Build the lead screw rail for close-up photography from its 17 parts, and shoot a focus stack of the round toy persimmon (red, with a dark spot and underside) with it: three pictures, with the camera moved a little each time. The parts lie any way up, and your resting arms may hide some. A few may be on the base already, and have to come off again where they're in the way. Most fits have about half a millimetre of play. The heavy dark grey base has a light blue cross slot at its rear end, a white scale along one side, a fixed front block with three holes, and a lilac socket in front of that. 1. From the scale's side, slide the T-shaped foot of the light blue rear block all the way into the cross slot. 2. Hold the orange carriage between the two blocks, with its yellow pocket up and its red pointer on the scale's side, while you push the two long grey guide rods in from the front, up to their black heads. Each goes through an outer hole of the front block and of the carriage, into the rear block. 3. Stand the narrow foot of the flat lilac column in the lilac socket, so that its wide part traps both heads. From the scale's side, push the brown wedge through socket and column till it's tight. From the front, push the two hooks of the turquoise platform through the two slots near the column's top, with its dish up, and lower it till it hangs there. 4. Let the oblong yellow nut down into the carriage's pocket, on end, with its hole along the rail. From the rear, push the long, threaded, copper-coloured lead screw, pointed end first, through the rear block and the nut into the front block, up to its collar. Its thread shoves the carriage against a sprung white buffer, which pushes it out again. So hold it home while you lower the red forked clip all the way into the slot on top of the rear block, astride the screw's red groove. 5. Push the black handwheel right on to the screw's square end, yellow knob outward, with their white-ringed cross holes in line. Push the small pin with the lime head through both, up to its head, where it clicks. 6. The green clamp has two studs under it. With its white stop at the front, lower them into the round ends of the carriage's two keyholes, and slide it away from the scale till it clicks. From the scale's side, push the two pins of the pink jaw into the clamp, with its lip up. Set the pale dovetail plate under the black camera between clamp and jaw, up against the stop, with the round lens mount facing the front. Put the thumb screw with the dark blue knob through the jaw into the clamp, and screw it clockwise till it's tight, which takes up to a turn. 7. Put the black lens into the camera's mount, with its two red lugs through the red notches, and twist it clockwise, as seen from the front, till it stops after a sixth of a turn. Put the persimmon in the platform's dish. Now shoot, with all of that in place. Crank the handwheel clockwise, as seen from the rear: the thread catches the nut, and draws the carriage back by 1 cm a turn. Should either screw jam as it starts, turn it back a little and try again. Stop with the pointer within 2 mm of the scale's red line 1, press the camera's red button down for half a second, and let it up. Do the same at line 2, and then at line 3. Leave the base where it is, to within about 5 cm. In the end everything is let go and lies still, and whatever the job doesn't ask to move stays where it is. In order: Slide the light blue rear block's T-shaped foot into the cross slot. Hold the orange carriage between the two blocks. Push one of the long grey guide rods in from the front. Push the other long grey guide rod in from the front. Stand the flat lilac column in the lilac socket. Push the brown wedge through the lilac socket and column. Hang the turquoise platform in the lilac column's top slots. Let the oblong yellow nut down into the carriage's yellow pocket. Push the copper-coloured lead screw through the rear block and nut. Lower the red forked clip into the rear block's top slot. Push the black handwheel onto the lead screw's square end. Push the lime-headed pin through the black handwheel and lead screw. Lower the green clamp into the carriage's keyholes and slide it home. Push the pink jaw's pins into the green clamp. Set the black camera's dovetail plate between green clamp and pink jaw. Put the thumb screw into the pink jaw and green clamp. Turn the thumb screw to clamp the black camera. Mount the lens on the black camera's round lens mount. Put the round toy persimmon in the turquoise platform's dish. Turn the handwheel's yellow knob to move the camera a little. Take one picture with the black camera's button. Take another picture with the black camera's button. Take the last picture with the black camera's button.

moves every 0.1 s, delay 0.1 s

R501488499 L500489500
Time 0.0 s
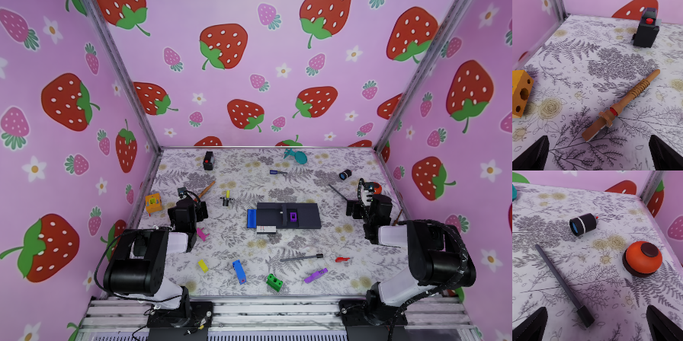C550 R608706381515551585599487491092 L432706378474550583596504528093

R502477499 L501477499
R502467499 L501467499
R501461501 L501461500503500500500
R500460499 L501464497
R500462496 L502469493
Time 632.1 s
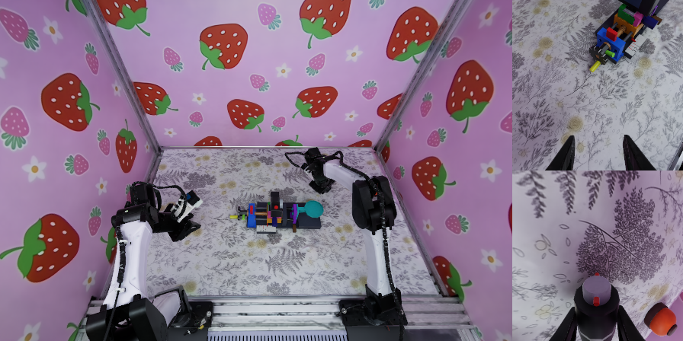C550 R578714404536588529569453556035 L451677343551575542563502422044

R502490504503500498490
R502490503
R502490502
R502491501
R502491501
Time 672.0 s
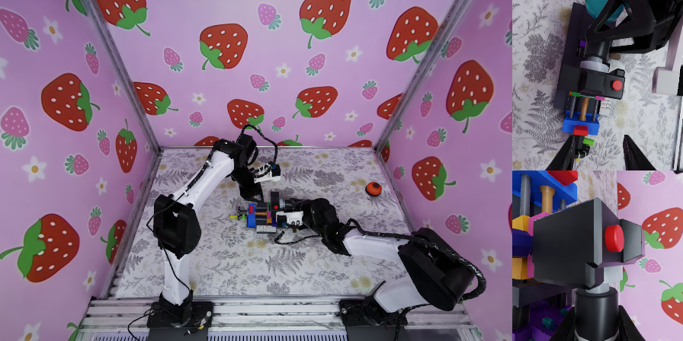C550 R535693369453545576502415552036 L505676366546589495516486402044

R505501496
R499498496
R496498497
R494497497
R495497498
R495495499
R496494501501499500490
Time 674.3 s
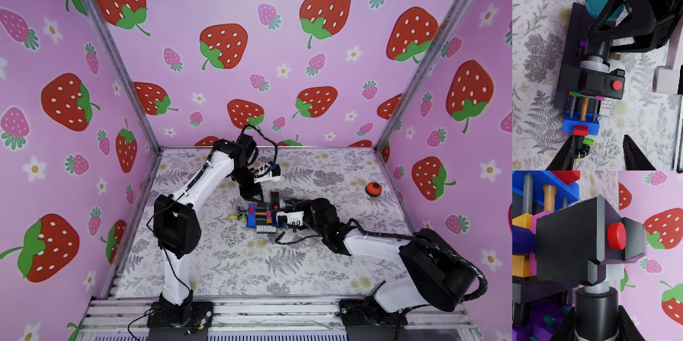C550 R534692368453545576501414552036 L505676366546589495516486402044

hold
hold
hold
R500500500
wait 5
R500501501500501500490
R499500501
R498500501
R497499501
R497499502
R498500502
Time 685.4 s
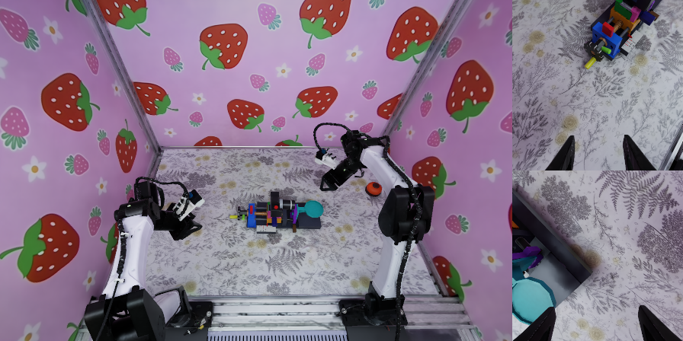C550 R576690390470595513578516561077 L451680342550577539563498422044

R551511526501527492500 L500491507507501499500
R551510524501527492500 L500492506506501499500
R552510522501527492500 L500492505506501499500
R553511522501528492500 L500492505505500499500
R539508518502520493500 L500493504505500500500
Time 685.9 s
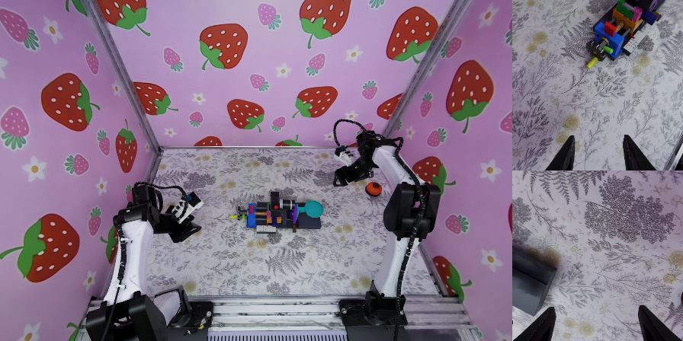C550 R592693395480596518593513534077 L451679343551576540563499422044

R539507517502520493500 L500494503504500500500
R542507517503521493500 L500495501
R535507516502517494500 L500497500
R542509515502520493500
R546510514502522493500
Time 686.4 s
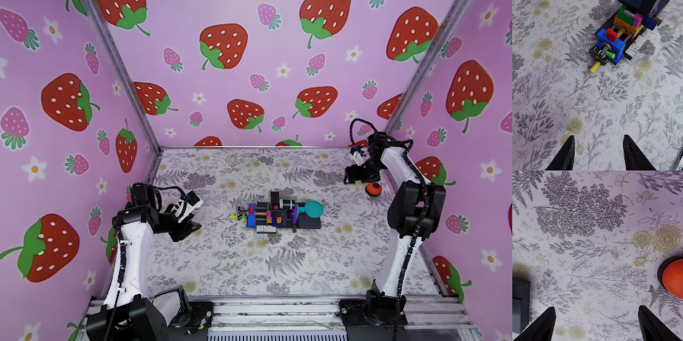C550 R605696397488597520599510509077 L451678344551574543563502422044

R537507514503517493500
R542508513503519493500
R545510512502521492500
R538509511502517493500
R541512509502518493500
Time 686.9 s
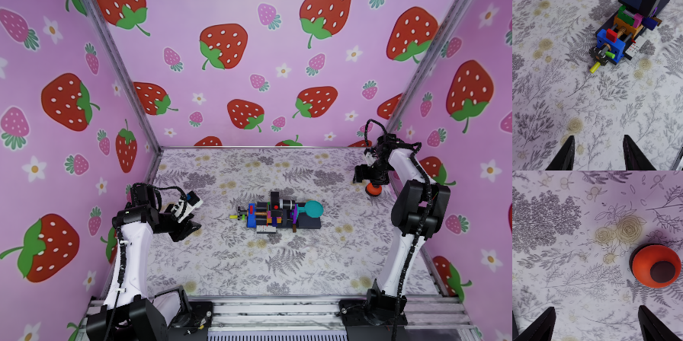C550 R616699397495598522599507488077 L451678344551574543563502422044

R540511508502518493500
R540512508502518493500
R536517506501515494500
R530518505500512494500
R525517505500510494500
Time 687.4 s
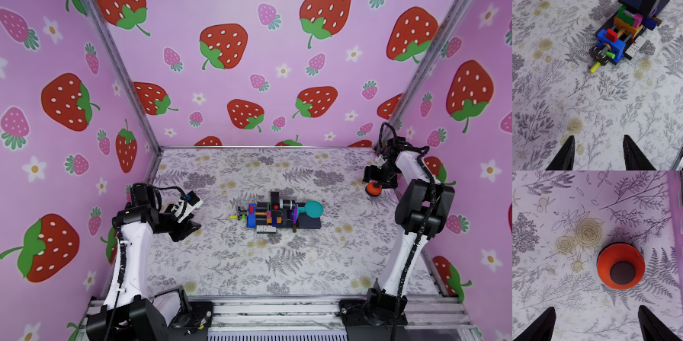C550 R626702398501597523595506471077 L451678344551574543563502422044

R521516504500508494500
R519516503499507495500
R518515503499506495500
R516510505500504494500
R513504506501502494500
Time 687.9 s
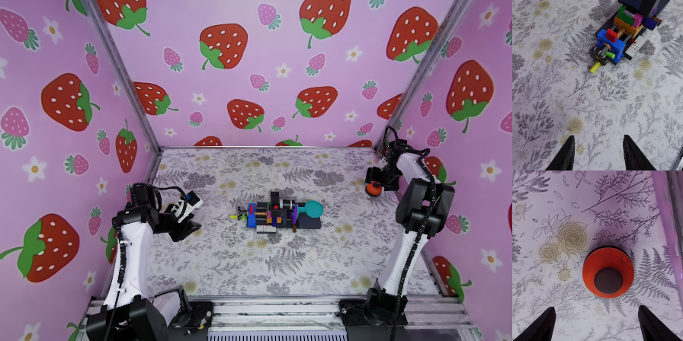C550 R628705398503598522593505464077 L451678344551574543563502422044

R511499507502500494500
R511499506501500494500
R511499506501500494500
R511500506501500494500
R511499506501500494500
R511499506502500494500
R509499507502500495500
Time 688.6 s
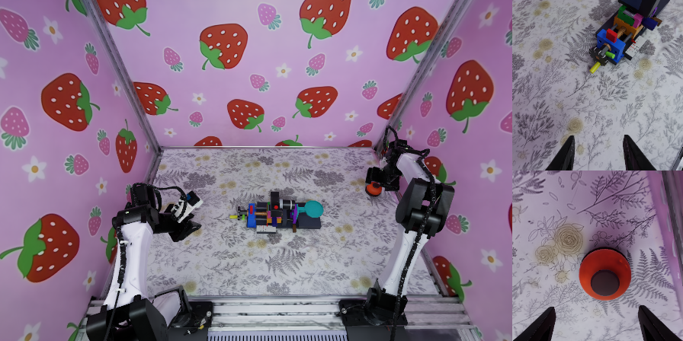C550 R629705398505597522593503464077 L451678344551574543563502422044

R507500506502500496500
R505500504
R502501503
hold
hold
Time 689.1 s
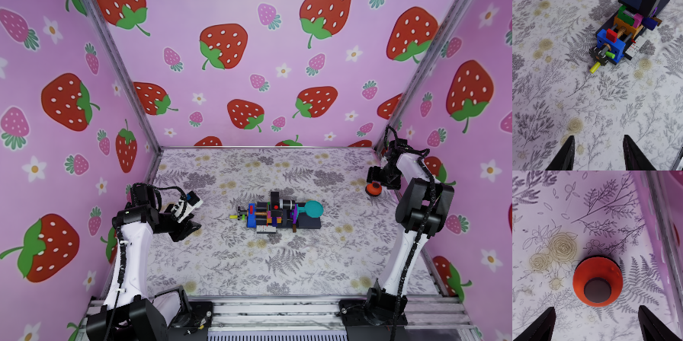C550 R631705400509597523593500464077 L451678344551574543563502422044

hold
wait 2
R500501502499500501500
R500502504
R500505503497500501500
R498509499495500502500
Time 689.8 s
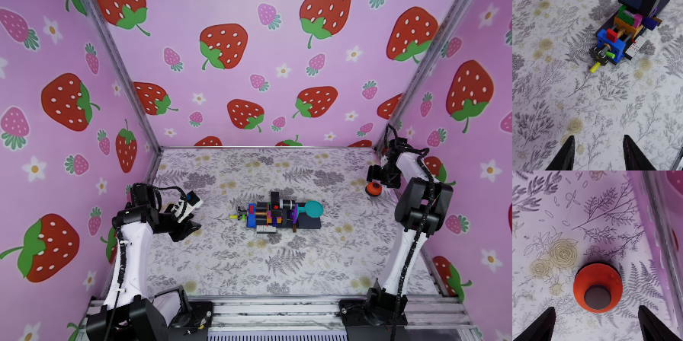C550 R632705402510596525593500464077 L451678344551574543563502422044

R498509497495500502500
R498510496496501501500
R498509496497501501500
R499510497
R500510497
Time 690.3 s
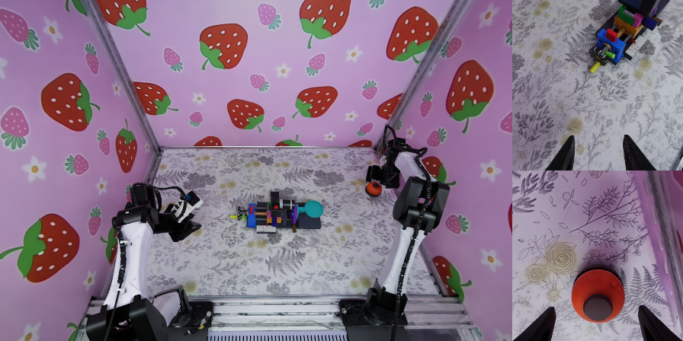C550 R632708403509597522593500464077 L451678344551574543563502422044

R499511497
R499512496
R499513496497501501500
R499515494497501501500
R499515495497500501500
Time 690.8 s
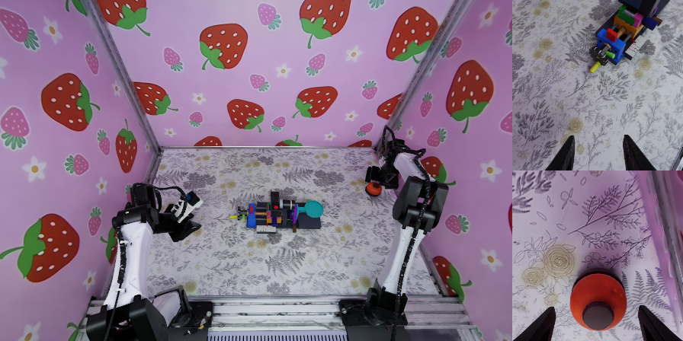C550 R632711403509597521593500464077 L451678344551574543563502422044

R499514496
R499514496
R499516495497501501500
R499518494497500501500
R499517494497500501500
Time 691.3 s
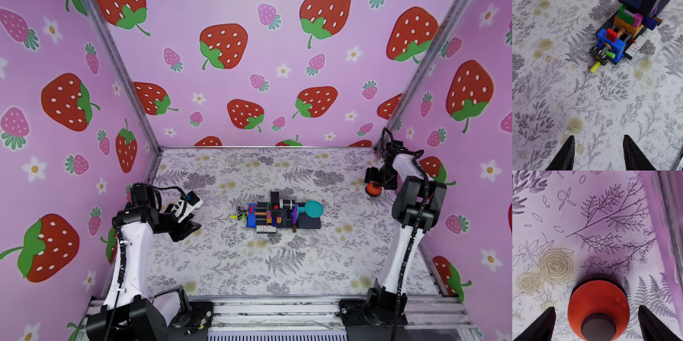C550 R633713404509597522593500464077 L451678344551574543563502422044

R499514494497501501500
R499510494
R499508494
R499507494
R499507494
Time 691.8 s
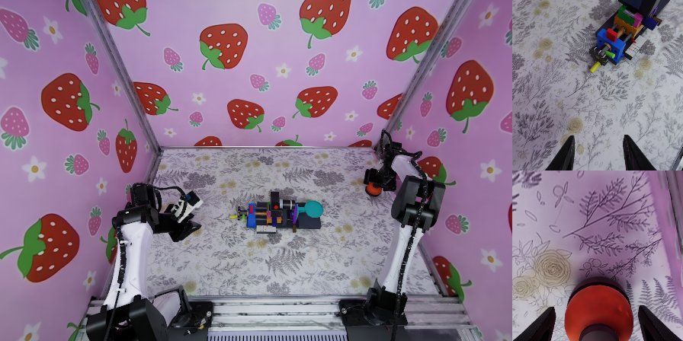C550 R633715404509597521593500464077 L451678344551574543563502422044

R499507494
R499506495
R500503497
R500501498
hold
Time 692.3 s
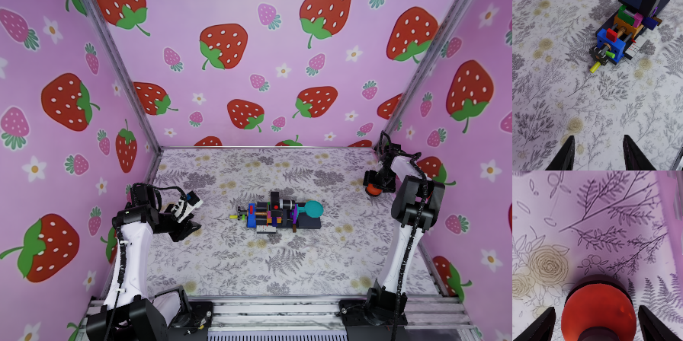C550 R632716403508598520593499464077 L451678344551574543563502422044

hold
R500500499500500500460
R500500499500500500460
R500500500500500500460
R500499500500500500460
